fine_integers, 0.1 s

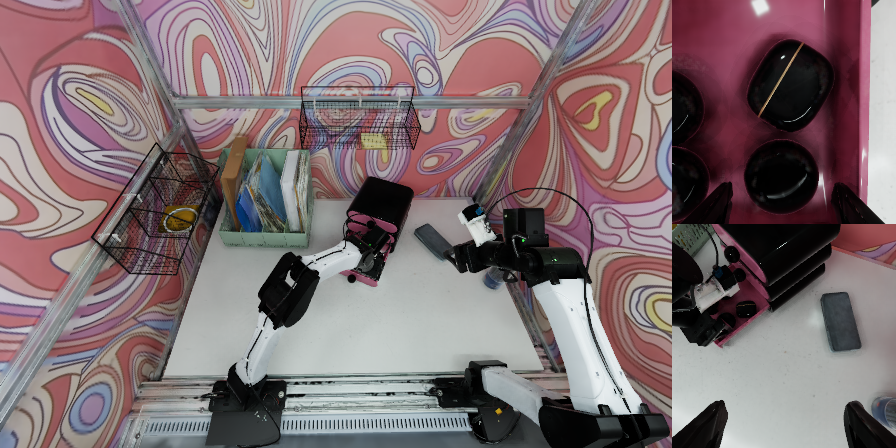R 276 -259 291, 63 26 -73, 38 -93 0, 73. L 373 -46 44, 33 -19 -92, -46 -89 2, 62. Camera -127 67 881, 64 -1 -77, -1 -100 0
27627,-25935,29149,-27443,-5381,-10778,7274,37252,-4599,4364,28953,-6914,5731,6233

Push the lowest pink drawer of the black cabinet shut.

27633,-25925,29170,-27427,-5395,-10808,7350,36963,-3891,6779,29188,-6747,6013,6241
